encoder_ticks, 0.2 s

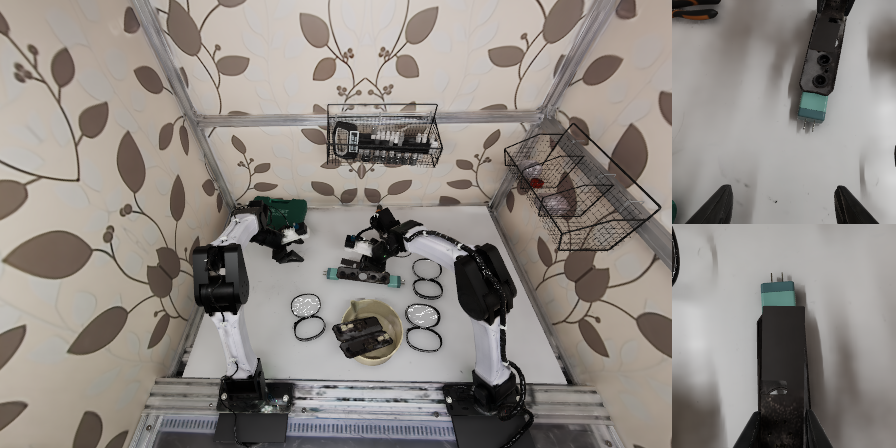R joints 30 119 91 -40 -24 -43, 375 -2 92, 10 52 -85, 98 -21 -2, 25. L joints 2 117 92 -60 43 86, 412 209 128, 12 -68 -72, -99 -9 -7, 65. Camera -145 48 887, 66 4 -75, 1 -100 -4
2385,3407,3084,1590,1779,1560,25,2074,3374,3097,1368,2542,3030,65

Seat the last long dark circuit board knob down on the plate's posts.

2391,3429,3086,1578,1807,1527,18,2083,3386,3095,1322,2542,3043,66
